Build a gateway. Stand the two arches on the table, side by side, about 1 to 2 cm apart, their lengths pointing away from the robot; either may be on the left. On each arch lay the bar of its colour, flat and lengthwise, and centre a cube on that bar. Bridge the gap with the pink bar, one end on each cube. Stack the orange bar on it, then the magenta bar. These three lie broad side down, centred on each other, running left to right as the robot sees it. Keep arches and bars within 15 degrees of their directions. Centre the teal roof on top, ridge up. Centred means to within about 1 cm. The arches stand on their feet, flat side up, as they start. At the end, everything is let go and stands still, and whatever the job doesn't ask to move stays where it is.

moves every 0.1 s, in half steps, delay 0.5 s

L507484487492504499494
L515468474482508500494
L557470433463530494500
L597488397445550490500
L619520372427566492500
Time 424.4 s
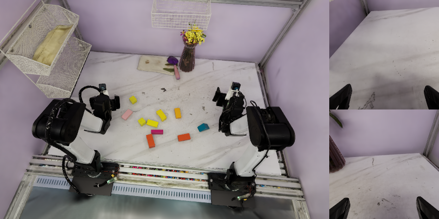C560 R585682387517519597599499483091 L426694386476541588597516519091

L618544361413574497500
L608552360408576508500
L602542360411578514500
L598530361418582523500
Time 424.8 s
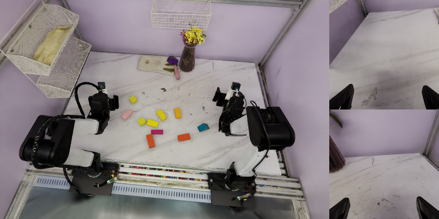C560 R585682387517519597599499483091 L430687381482545588598516512086

L590524364423582530500
L586522364428582540500
L582518364433582546500
L584514366443582550500
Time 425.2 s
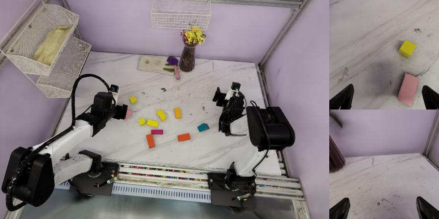C560 R585682387517519597599499483091 L448686365512571569595511472086

L582510366449578554500
L570506386463564546500
L554502408474548537500
L516498442482524524500
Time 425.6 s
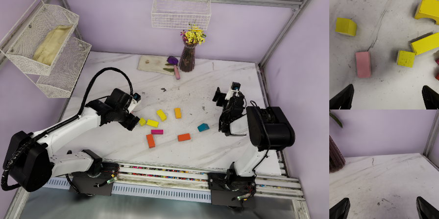C560 R585682387517519597599499483091 L466689349522592533573507432086

L492496465488510517500
L478496480491502513500
L480496486493502511500
L485496490493500509500
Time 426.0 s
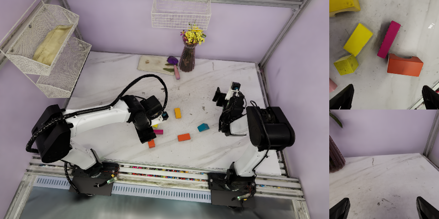C560 R585682387517519597599499483091 L485691331508599506537503407086

L485496490495500509500
L487496491495500507500
L491500493496500504500
L495500494
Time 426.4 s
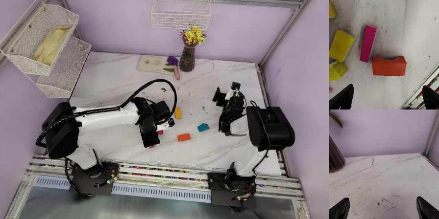C560 R585682387517519597599499483091 L488691327503600502530501405086

hold
hold
hold
hold
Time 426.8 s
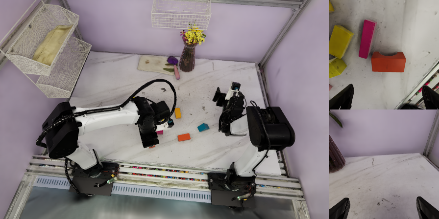C560 R585682387517519597599499483091 L486691326500600501530501405086

L508528503
L517554506502500496500
L515578506
L506588501
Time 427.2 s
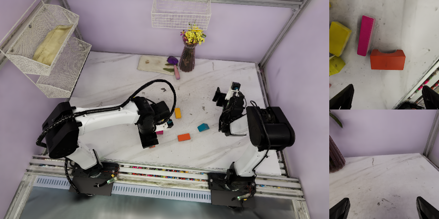C560 R585682387517519597599499483091 L486691326499600500530500405086

L502570500502500498500
L502550500502500498500
L504528502
L500518500
L496512498
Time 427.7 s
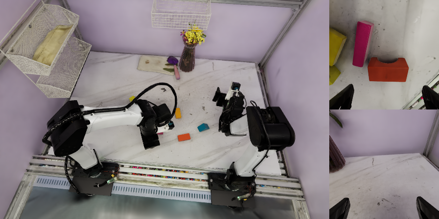C560 R585682387517519597599499483091 L487698326499600499530500405086

L491512495
L491512495
L489512495
L491510495
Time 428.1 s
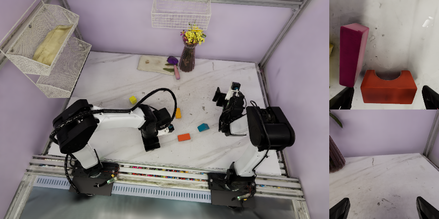C560 R585682387517519597599499483091 L488704326500600500530500405086

L496506498
hold
hold
hold
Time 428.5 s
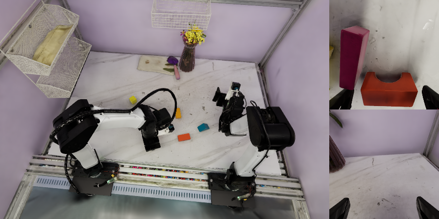C560 R585682387517519597599499483091 L488705326500600500530500405086

hold
hold
L498500500500500500460
L498500500500500500460
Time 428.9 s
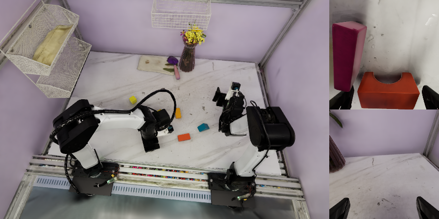C560 R585682387517519597599499483091 L487706326500600500530500405086

L498500500500500500480
L500498500500500500488
L500498500500500500487
L500498500500500500487
L487466495498504502490
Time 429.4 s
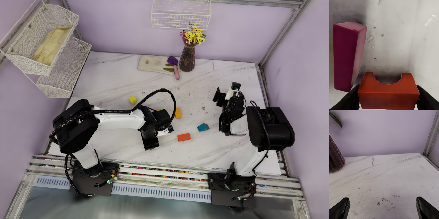C560 R585682387517519597599499483091 L487706326500600500530500405063

L475434493498508504490
L424438484500536502490
L385450482502562496490
L369480478502566498490
L377500475498562502490
L434504487498546502490
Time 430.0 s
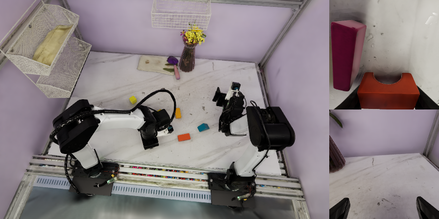C560 R585682387517519597599499483091 L486705325498600499529499404060

L472500497500530502490
L496496502500518500490
L500496502500510500490
L500496502502506500490
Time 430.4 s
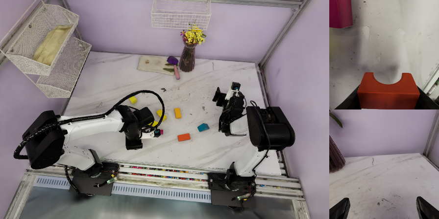C560 R585682387517519597599499483091 L469699322500600500508500400059

L500496502
L498496502
L498496502
L500496502
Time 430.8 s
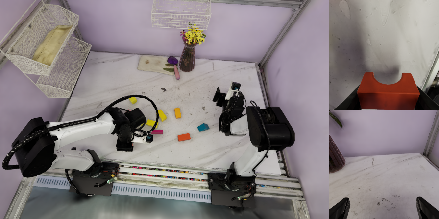C560 R585682387517519597599499483091 L463700321499600499494499400060

L500496500
hold
hold
hold
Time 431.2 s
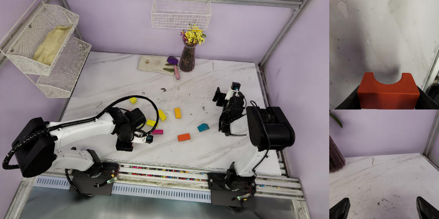C560 R585682387517519597599499483091 L463700321499600500492499400060

hold
hold
L520506514
L539512528
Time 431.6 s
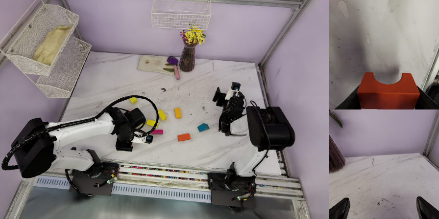C560 R585682387517519597599499483091 L463699321499600500491500400060

L541524530
L539530528503498494490
L524528518503498494490
L515526508
L504524502
L500522496
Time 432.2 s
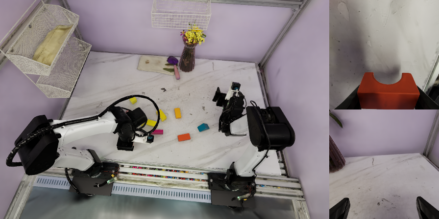C560 R585682387517519597599499483091 L465701322497600498491498400060

L500518498
L500514498
L500514496
L498512496
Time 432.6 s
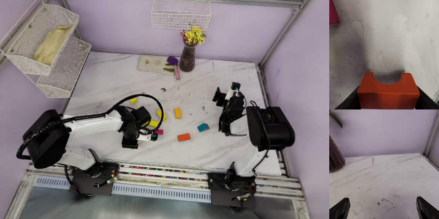C560 R585682387517519597599499483091 L468703325500600500491500400060

L498512496
L498510496
L500506498
hold
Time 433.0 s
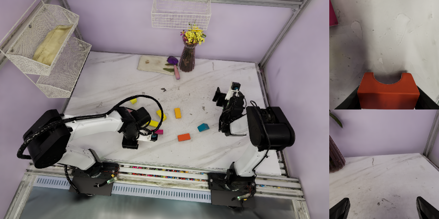C560 R585682387517519597599499483091 L469704325500600501491501400060

hold
hold
hold
L500500498498500502524
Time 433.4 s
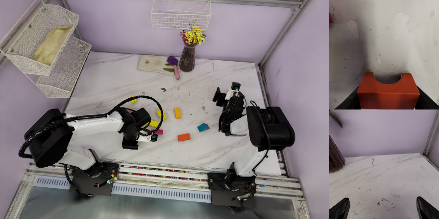C560 R585682387517519597599499483091 L468706325499600500492500400060

L500500498498500500524
L500500498498500500517
hold
hold
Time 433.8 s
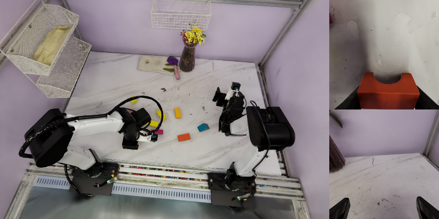C560 R585682387517519597599499483091 L468706325500600500492500400060

hold
L493468495498500504500
L487440489497498506500
L512402515498484504500
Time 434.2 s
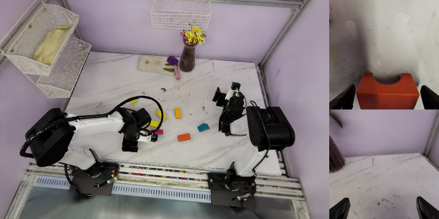C560 R585682387517519597599499483091 L468706324499600500492500400082

L534378539502468500500
L566408573504454498500
L578452590500444500500
L581496600494436505500
L588508605496432504500
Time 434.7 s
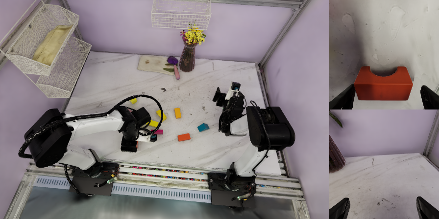C560 R585682387517519597599499483091 L467702324497600498493497400082

L592506609500434502500
L594504609502436500500
L576504592502448500500
L558504574502458500500
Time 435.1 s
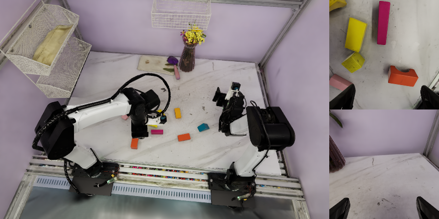C560 R585682387517519597599499483091 L480689336500600500514500401082

L526500539500474500500
L508496519500484502500
L496494504498490502500
L497494506
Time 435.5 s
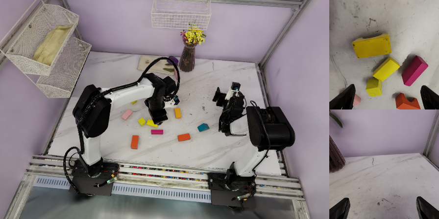C560 R585682387517519597599499483091 L497691355499600499543499410082

L501496508
L501498508
L501498508
L498498504
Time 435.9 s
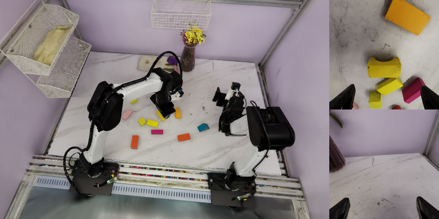C560 R585682387517519597599499483091 L502693361500600499554499416082

hold
hold
hold
hold
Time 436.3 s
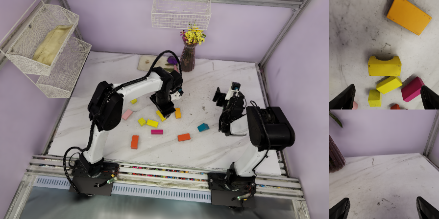C560 R585682387517519597599499483091 L502692361500600499556499417082

L501524506502502500500
L501548510504500498500
L499570508
L496584504
L498568504
L500550504502502500500
L500528504
L500518504
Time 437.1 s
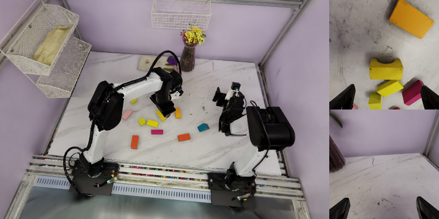C560 R585682387517519597599499483091 L502695362500600499557499418082

L496514500
L494512499
L494514497
L494514497
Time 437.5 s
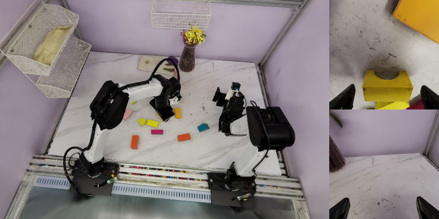C560 R585682387517519597599499483091 L501704362500600498557499418082

L494512497
L496506498
hold
hold
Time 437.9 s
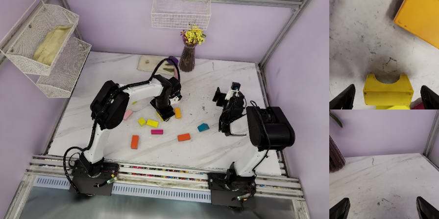C560 R585682387517519597599499483091 L502704362501600499557499418082

hold
L500500498500500500462
L500500498500500500462
L500500500500500500480
